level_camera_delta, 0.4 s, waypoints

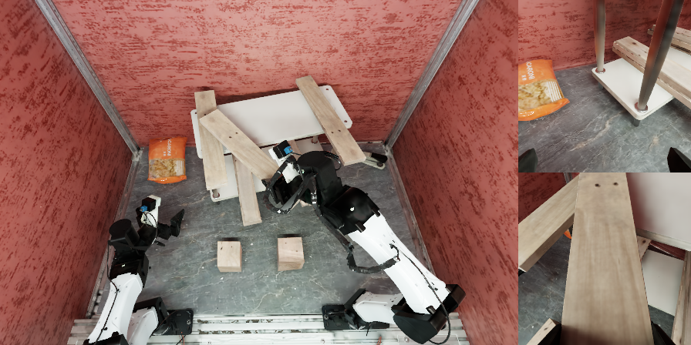R 30 618 400, -58 51 64, 76 5 65, 61. L -309 815 405, 34 27 90, 94 -1 -35, 93. Camera 1005, -1 83 56, 100 2 0

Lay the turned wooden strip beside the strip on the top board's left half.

R479462569510533500486 L500500500501500501499
